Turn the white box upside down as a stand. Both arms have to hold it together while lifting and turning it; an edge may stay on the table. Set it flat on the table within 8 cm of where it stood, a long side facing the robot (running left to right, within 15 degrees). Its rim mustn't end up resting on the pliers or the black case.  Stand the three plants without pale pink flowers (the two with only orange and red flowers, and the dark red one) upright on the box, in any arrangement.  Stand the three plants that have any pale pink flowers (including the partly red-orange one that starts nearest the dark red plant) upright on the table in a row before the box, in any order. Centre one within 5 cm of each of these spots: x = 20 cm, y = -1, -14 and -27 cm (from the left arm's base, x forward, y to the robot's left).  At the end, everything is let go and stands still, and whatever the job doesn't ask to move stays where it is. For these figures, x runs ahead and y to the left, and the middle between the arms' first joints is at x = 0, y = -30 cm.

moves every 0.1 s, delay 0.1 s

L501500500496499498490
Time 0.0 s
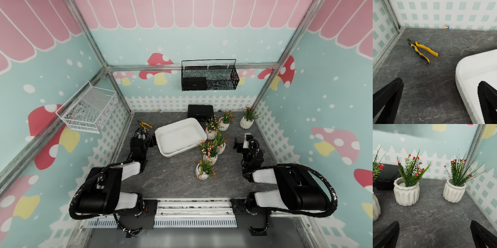C551 R590665356513511599598485489092 L430667365489528595599503510092

L502501500492499497490
L504499501482498493484
L507496503475497489489
L510500501466496485483
L512512494458495483488
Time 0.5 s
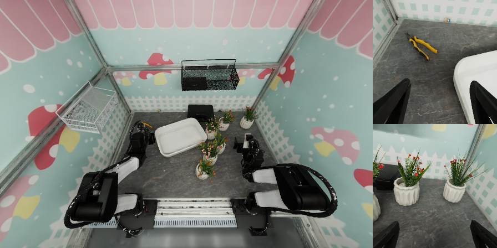C551 R590665356513511599598485489092 L431662369490544589599497513067

L513525486450495482484
L514534480446495481489
L515538475445495481489
L515535471445495481494
L516533470447495481493
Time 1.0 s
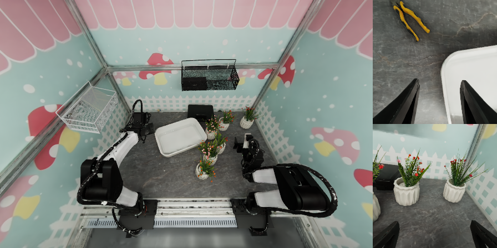C551 R590665356513511599598485489092 L436665373500584555596485523046

L516532471448494481500
L514532469453494483500
L514531469459495485500
L510524469469496489500
L507516473478497492500
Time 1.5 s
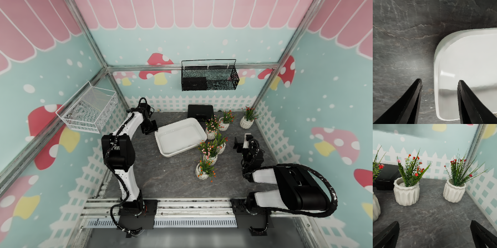C551 R590665356513511599598485489092 L441676371515598510592483536043

L504507479486498495500
L502502485491498496500
L500500490494498497500
L500501492495499498500
L499501493495499499500
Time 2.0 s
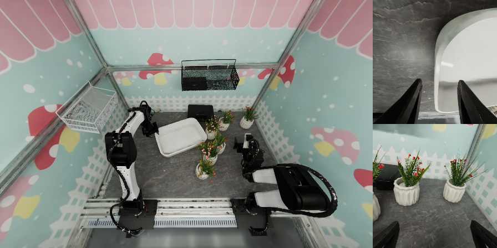C551 R590665356513511599598485489092 L442677368518598503591482538043

L499501493495499499500
L499501494496499499500
L499502495497499499500
L500502497
L501501498
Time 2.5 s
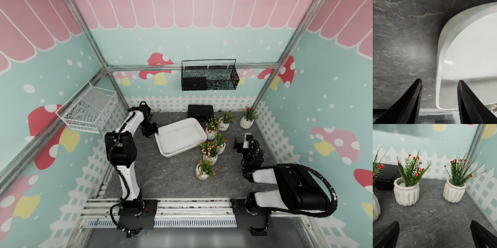C551 R590665356513511599598485489092 L441677367519598500590483540043

hold
hold
R497494501 L502510500
R494489501 L504519500
R488475503 L507533500
R483462506 L510541502
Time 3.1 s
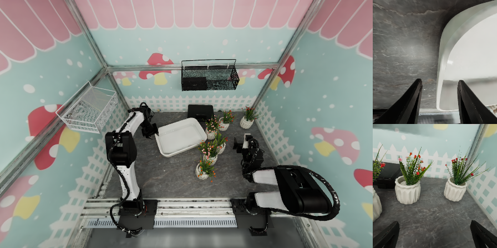C551 R588664356512512599598484490092 L441681365519598498590483541043

R488469506 L508531505
R486476506496501500494 L509522508503501500500
R482484505491501501494 L508513509504501500500
R481482505492501501500 L507510506504501500500
R476482505490500502494 L506509502
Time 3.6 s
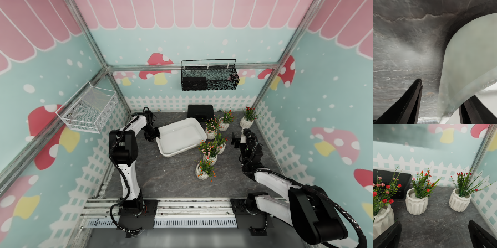C551 R579650359508511599599484494087 L443690366519598499589483542043

R472492504484499502494 L505506501
R463500504479497502491 L505503502501501500487
R460504503477496502494 L505503501501501500487
R474509500480498501500 L505503501501501500493
R474517499478498501494 L504503500501501500470
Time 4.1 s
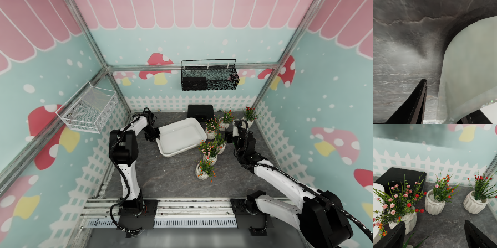C551 R563645362500529596599486504076 L443691366519598500589483541030

R471518499476497501494 L502502500500501500470
R473510500482497502500 L501500500500500500487
R470507500482497502494
R467509498479496503494
R470506499483496502500
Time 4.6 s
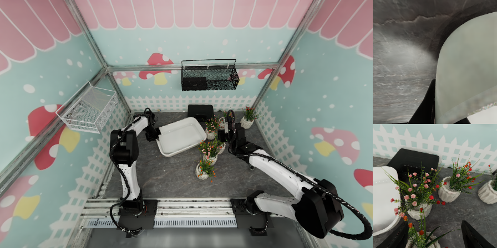C551 R553649363496551586599488512066 L444692366519598500590483541005

R467506498481495503494 L492498505500505500496
R466509496479494503494 L485496510500509500496
R470506498482495503500 L486496510500509500496
R467509497481496503495 L478496515500514500496
R466513496478496503495 L471497518500518500496
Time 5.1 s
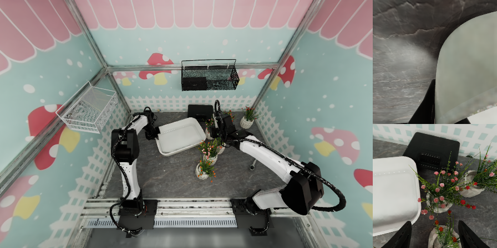C551 R540651364489568573598494520059 L442692369519598498592483534005

R461517501476498504493 L466496524500523500496
R462522501474501505495 L464497523500525500496
R468529499472504505493 L469497517500524501496
R471532499471507505495 L474497511499523501496
R473534499471509505493 L483497503498517501496
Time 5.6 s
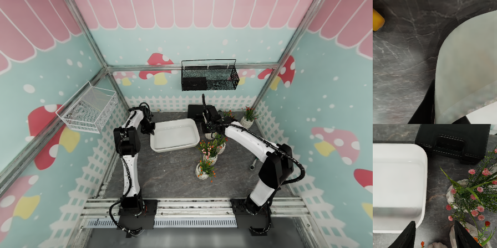C551 R525658370485584551598506520048 L431692381519598496598482511005

R473534498471509505495 L489497498498511501496
R475534496472509505500 L493498493498507501496
R477534495473509504500 L494498493498504501496
R483532493477508503500 L494498493498503501496
R488530492480506502500 L494498493498503501496
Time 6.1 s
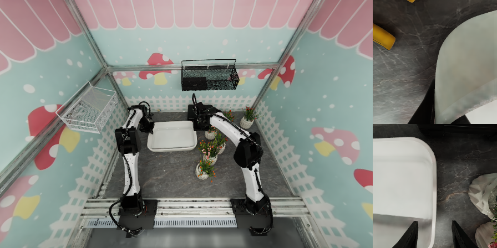C551 R514671376483594528599516506044 L430692382518598494598482504005

R495523489485504501500 L495498494498502501496
R498516492490503501500 L496498495
R498518494493502500500 L497498495
R497524498495501500500 L498498496
R495531500496501500500 L499498497
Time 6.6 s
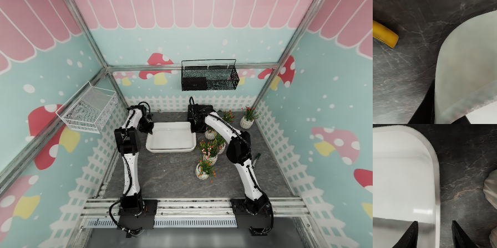C551 R512677374483597518598517501044 L429692381518598493598482501005

R495533501497501500500 L500498497
R495530502 L500498498
R496521502 L500498498
R496518502 L501498499
R497517501 L501498500
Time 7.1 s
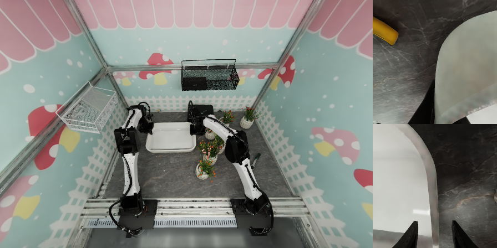C551 R511685376483597517598517501044 L428692380518598492598482501005

R497518500 L501498500
R497519499 L500498501
R498518498497500499500 L500498502
R498517498 L500498502
R498517498 L500499502
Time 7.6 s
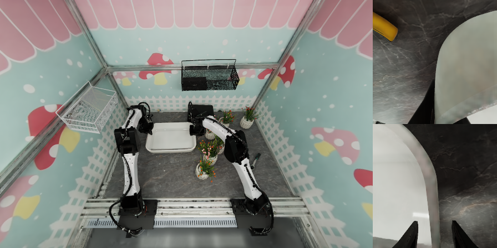C551 R510689377483597518598518500044 L428692379518598491598482502005

R498515498 L500500503
R498513497 L500500503
R499511497 L500500503
R499509496 L500500503
R499510496 L500500503
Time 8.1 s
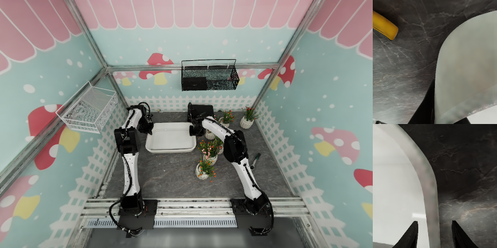C551 R510690377482597518598518500044 L428691379518598491598482502005

R499510495 L500500503
R499509496 L500500503
R499506496 L500500503
R499502497 L500500503
R500500498 L500500502
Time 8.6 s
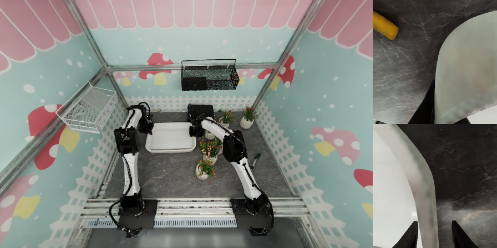C551 R510693377483597516599517500044 L428691380518598491598483502005

R500499498 L500500502
hold
hold
hold
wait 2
R501499499500500500460
